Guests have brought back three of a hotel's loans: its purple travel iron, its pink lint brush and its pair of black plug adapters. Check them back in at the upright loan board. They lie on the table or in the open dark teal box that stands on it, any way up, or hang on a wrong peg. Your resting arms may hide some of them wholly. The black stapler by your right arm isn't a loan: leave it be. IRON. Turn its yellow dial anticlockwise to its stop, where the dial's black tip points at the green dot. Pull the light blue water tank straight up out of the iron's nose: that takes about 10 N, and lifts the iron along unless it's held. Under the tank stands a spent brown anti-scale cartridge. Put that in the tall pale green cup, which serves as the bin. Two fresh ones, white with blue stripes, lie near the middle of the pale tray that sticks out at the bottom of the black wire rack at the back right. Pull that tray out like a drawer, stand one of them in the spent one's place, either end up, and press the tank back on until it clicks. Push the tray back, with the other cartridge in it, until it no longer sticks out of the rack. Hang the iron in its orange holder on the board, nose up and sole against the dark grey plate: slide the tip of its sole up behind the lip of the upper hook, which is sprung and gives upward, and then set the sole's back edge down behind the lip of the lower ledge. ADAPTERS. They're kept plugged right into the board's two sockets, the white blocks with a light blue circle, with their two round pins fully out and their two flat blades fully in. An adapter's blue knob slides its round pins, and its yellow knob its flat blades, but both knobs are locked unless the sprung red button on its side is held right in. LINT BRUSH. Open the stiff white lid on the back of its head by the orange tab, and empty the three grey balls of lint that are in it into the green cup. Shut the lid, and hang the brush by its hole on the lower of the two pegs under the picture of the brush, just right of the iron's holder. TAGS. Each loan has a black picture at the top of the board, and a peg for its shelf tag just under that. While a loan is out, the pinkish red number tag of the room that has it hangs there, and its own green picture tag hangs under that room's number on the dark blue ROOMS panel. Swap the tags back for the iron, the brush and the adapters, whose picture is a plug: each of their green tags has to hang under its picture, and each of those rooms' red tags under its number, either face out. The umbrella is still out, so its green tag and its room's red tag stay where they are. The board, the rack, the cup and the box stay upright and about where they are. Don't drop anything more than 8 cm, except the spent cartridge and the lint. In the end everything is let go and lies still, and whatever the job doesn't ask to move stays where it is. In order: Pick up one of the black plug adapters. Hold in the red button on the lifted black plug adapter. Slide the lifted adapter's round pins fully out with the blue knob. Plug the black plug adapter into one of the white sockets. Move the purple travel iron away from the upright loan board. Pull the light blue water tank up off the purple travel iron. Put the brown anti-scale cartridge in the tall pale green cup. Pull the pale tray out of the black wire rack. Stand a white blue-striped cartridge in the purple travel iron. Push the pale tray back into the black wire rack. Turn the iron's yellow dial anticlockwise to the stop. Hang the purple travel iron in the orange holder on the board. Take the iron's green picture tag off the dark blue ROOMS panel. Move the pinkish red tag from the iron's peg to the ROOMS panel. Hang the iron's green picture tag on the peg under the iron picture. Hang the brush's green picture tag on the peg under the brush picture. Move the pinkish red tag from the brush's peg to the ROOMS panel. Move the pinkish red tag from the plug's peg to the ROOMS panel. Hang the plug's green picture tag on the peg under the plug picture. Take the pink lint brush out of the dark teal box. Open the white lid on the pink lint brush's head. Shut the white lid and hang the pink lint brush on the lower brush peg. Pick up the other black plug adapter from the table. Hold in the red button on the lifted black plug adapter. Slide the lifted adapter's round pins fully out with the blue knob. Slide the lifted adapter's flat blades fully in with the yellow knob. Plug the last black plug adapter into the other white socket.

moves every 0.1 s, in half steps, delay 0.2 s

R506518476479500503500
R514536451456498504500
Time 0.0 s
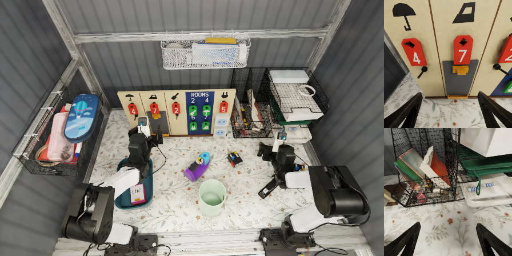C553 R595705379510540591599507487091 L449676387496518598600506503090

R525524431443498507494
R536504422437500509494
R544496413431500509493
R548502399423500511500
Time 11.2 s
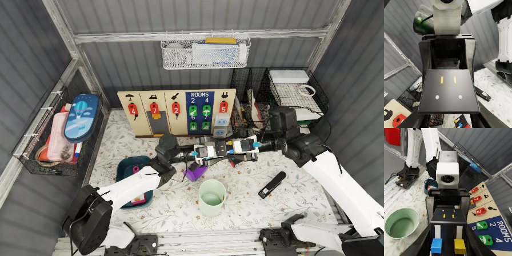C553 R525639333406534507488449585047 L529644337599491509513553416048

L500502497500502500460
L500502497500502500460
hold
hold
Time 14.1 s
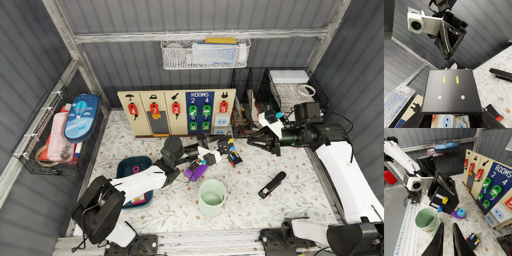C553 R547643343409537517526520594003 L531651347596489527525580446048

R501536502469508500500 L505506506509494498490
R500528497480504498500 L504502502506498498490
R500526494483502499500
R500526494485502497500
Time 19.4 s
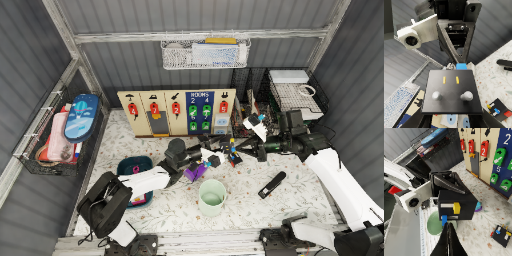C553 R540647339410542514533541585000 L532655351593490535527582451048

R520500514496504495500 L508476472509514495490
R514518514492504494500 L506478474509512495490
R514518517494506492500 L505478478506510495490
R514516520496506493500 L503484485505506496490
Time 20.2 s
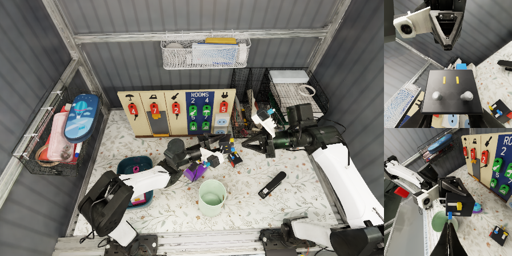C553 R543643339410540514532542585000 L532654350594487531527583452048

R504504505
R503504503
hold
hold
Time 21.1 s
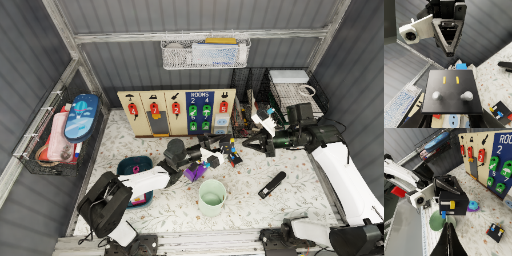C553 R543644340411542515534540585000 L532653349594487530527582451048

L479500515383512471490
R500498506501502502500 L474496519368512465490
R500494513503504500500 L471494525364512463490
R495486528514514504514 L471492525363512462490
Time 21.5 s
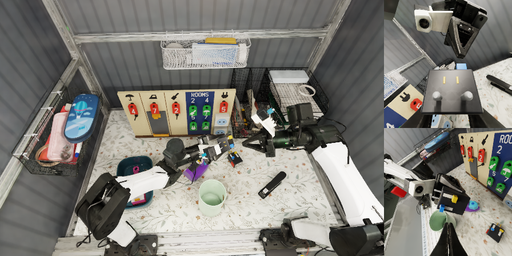C553 R543644340411542515534540585000 L530652349594488532533547418048

R490478540526524506509 L473492523363512462490
R481468545543538511521 L474484522363514462490
R475456548555548516513 L474476522365514462490
R472446550568556521528 L474472522367514461490
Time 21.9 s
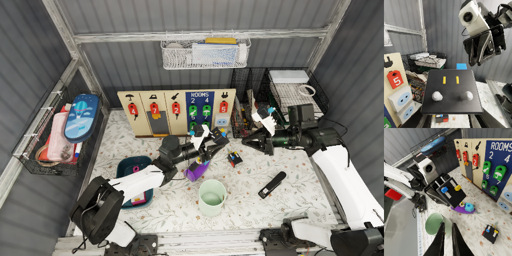C553 R542644343412540526541534585014 L526652352594493534532480407048

R474436556576564525520 L474472519367512461490
R469442553573562527525 L475474516367514461490
R466444547570560527515 L475474516368514460490
R461460549551544523511 L473470518375512462490
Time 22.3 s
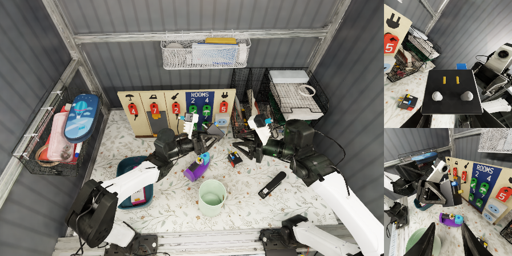C553 R535643344418524552556510582049 L522650355594497534519423439048

R457472552533528517500 L472468519380512463490
R466476553519518513500 L476466518413508472490
R470488542509510508500 L480466517442506478490
R481478521509506508500 L489474509471504488490
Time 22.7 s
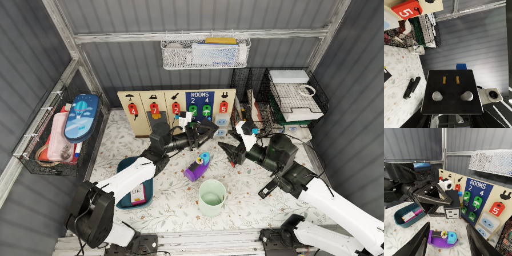C553 R526645350425512565565500576059 L518647358595499532501400493048

R491466511511504509500 L494478505486502493490
R497458505512504511500 L495480504
R498458504512504511500 L495480507
R497460503511502509500 L495478507
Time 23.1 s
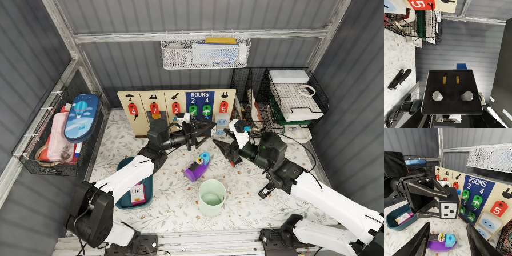C553 R524647353426513566566500575059 L517647359595499531497400508048

R497462503511502509500 L495478507506500498490
R498468501508502509500 L495480507507500499490
R498480501505502506500 L495488504
R500492500 L498494501
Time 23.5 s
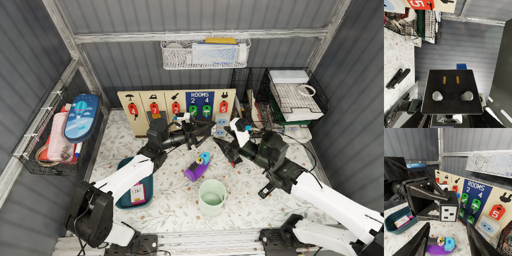C553 R524643353426508567567499574059 L517645359595498531496400507048

hold
hold
hold
hold
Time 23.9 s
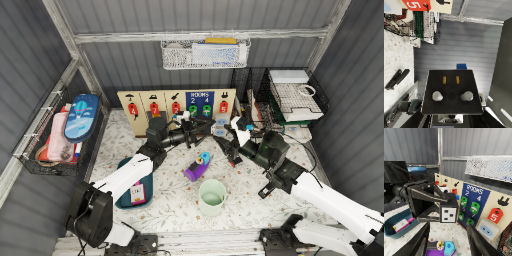C553 R524642353426506567567499574059 L516644359595498531496400506048

hold
R497506503496498498500
R494510505490496498500
R480510520492496496500
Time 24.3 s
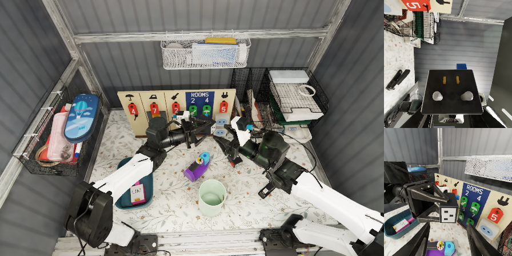C553 R524642353426506567567500574059 L516644360595498531496400506048

R469514532492498496500
R459524535493498495500
R459524535495498497500
R465514524
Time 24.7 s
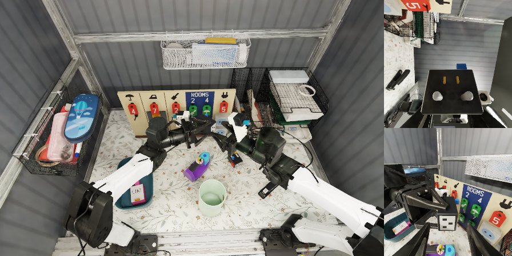C553 R520642357426509567567501574059 L516644360595498531496400505048

R477504519
R489498509500500500500
R494498505
R497500503500500500490
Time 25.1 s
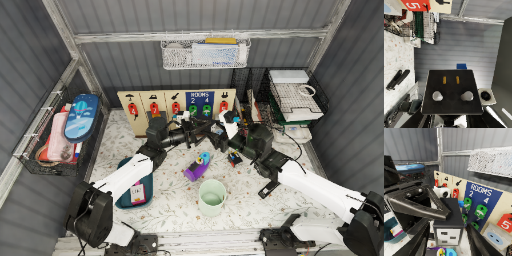C553 R516644361426511566566502575059 L516644360595498531496400505048

R497508503499500498490
R498512501499500498494
R498512501
R498510501
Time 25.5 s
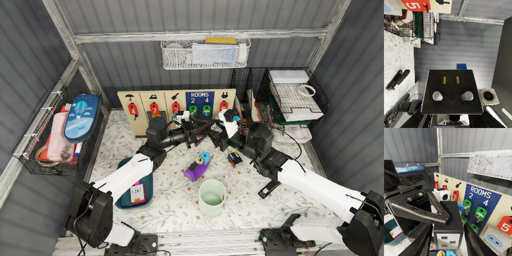C553 R515643361426510566566502575050 L516644360595498531496400505048

R498510501
R498508501499500498493
R500506500499500498493
R500506500
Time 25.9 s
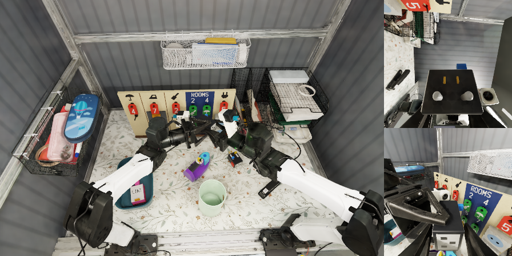C553 R515644361426510566567502575047 L516644360595498531496400505048

R502504499
R502504499
R502504499
R502504499499500498460
R500504497499500498460
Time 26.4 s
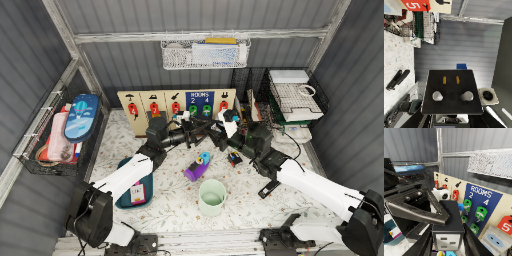C553 R515644361426510566567502575044 L516644360595498531496400505048

R502504499499500498463
R502504499499500498463
R502504499499500498463
R502504499
R502504499
R500504500
R500504500
R502504499
R500504500
R500504500
R500504500
R502504499
R500504500
R500504500
R500504500
R500504500
R500504500
hold
L500500500500500500518
L500500500502500499518
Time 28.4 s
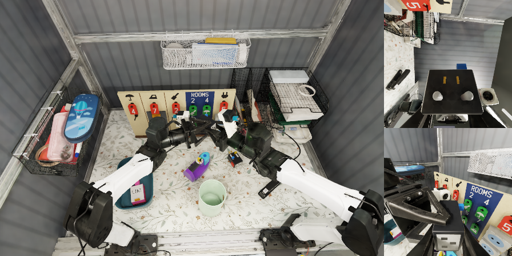C553 R515644361425510566566502575037 L516644359595498531496400506048

L500500500502502499516
R500492500 L500502497
R500492500 L491504492
R500492500 L478504487500504500500
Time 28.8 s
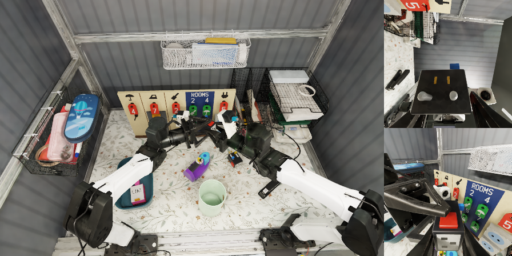C553 R515645361426513566566502575037 L516644359595498531496400505064

R500492500 L455506478
R501492502 L431506472
R503496503503502500490 L434508472
R505500506503504497490 L448510479497502500500
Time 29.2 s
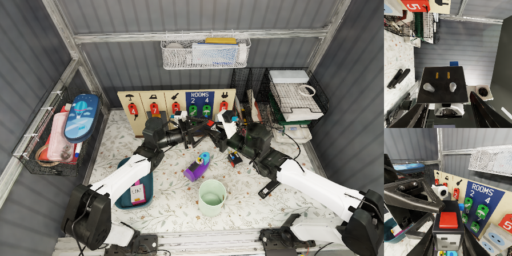C553 R515645361425512565566502575037 L511643358595497531496400505065

R514508504511510482490 L477520485496504501500
R524510506519516470490 L494536492488504502500
R539522503533524446490 L502542496485504504500
R553524497544528428490 L502542499485502504500
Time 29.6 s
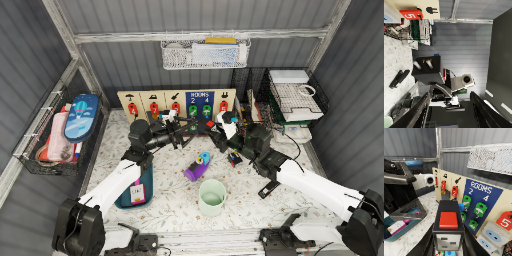C553 R516648362429516569569496572037 L504639356595494532494400499065

R560520509553532418490 L502540499487502503500
R566516525557534415490 L502540499487502503500
R566518546559538415490 L500534500488502505500
R565516558561540417490 L501522502493502504500
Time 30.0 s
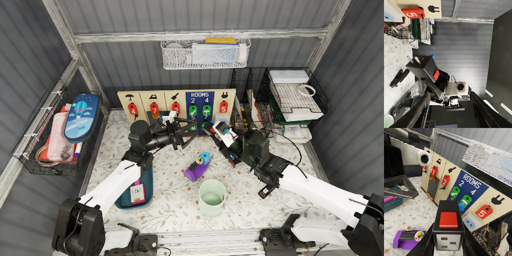C553 R523655361446524580568456559037 L504641355595495531494400502065

R557518570560540420490 L500514503494500502500
R548516575563540423490 L501512504
R540518571561540430490 L501512504
R536516564561538435490 L501510504
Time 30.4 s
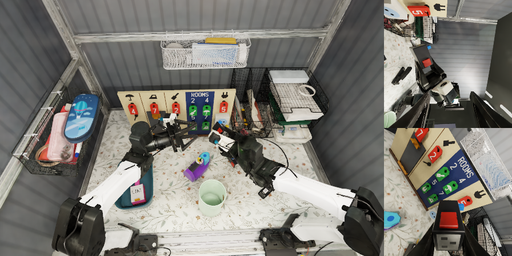C553 R532666369471523593545418535037 L504643355595496531495400504065

R525522555557536441490 L500506503
R518528545554532446490
R509532535539524459490
R505530525526516472490
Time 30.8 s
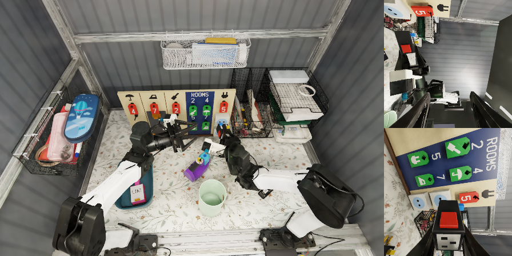C553 R535682378491512599511401513037 L504644355595497531495400506065

R502492514522508492490
R499470508518504503490
R497462505518502509490
R497468505513502510490
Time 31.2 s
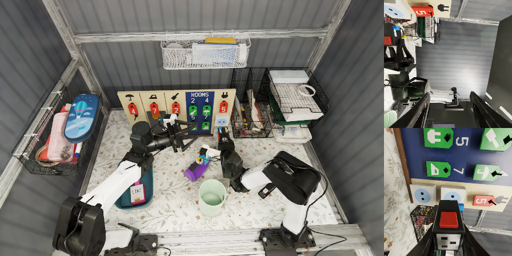C553 R536689381498507600495400507037 L504644356595497531495400506065

R497474505511502509490
R495480504509500508490
R495484504506500508490
R495488504504500505490
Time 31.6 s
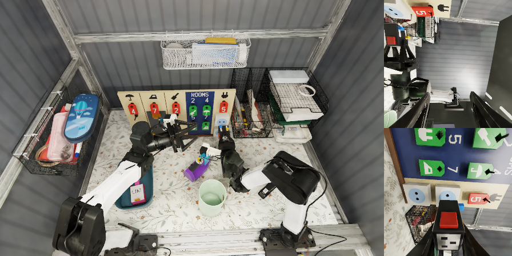C553 R536687381499503600497400503037 L504644356595497531495400506065

R495492504
R495496504
hold
hold
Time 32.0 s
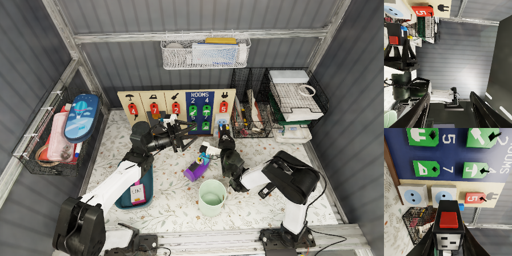C553 R536685382499501600499400501037 L504644356595497531495400506065

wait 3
R498504504501500502490
R499504508501502502490
R500506513501504502490
R501504517503506503490
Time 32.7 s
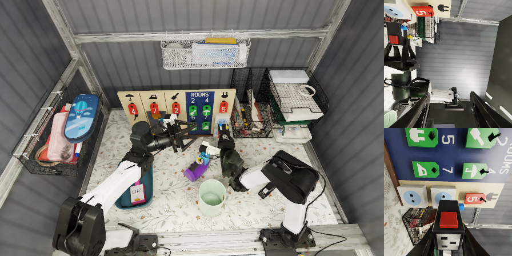C553 R535686382499501600499400501037 L504644356595497531495400505065

R504504520503506503490
R506504519503506503490
R508502512
R509498508
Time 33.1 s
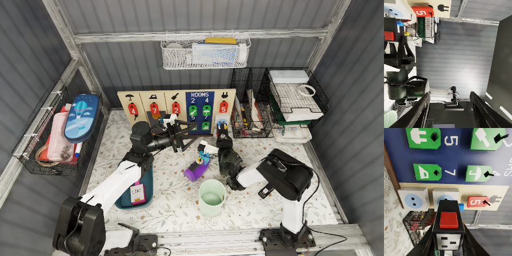C553 R534688384500501600499400501037 L504644356595497531495400505065

R510496505
R510496505
R510496505
R510496505
R508498504
R504498502
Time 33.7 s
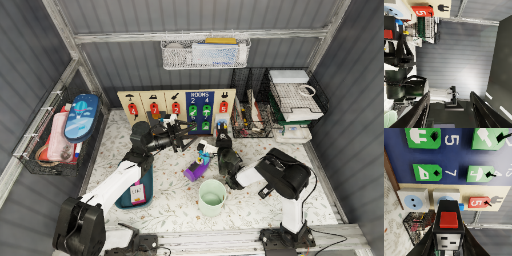C553 R534687385502500600499400500037 L504644356595497531495400505065

hold
hold
hold
R503502503
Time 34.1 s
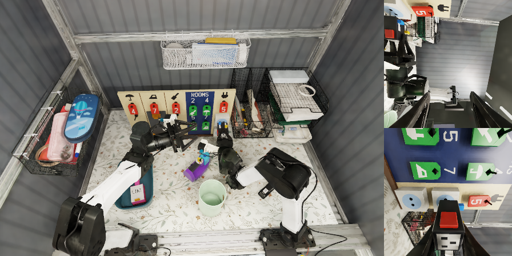C553 R535687385502500600500400500037 L504644356595497531495400505065

R502502506
R502500509500496500490
R501500510
R499500508500492500490
R494500508500490500490
R491500508499490498490
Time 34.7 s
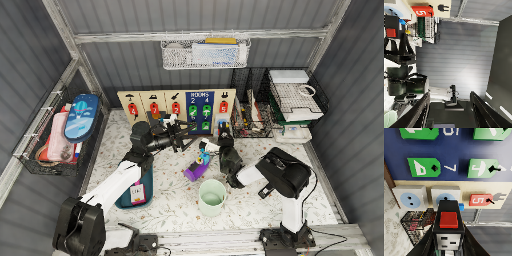C553 R537687387503500600500400500037 L504644356595497531495400505065

R492500509500488500490
R492500509500488500490
R492500509500488500490
R492500509499488498490
R492500509499488498490
R492500509499488498490
R492500509499488498490
R492500509499488498490
R492500509499488498490
R492500509499488498490
R492500509499488498490
R492500509499488498490
R492500509499488498490
R492500509499488498490
R494500502499492498490
R495498497500494500490
R494498487
R495498478499496498490
R492498472
R491498468
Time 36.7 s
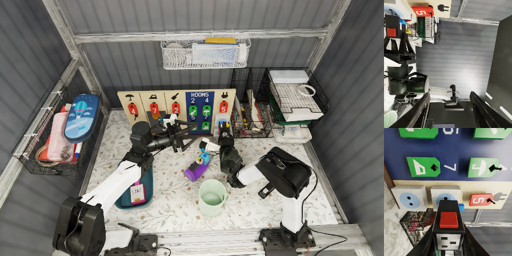C553 R537687387503500600500400500037 L504644356595497531495400505065

R491492474
R496488480
R502484487
R504486489
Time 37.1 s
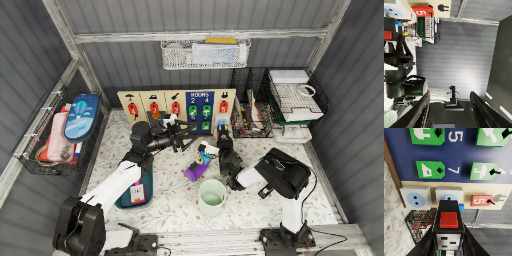C553 R535689384502501600499400501037 L504644356595497531495400505065

R502486487
R502486487
R502486490
R498490494
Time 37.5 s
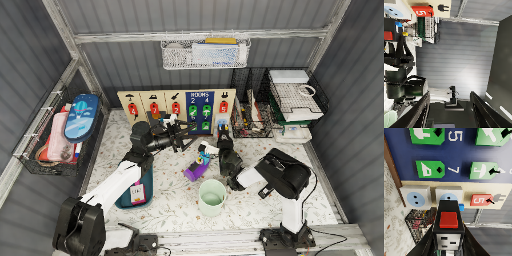C553 R536689384502501600499400501037 L504644356595497531495400505065

R497496497
hold
hold
hold
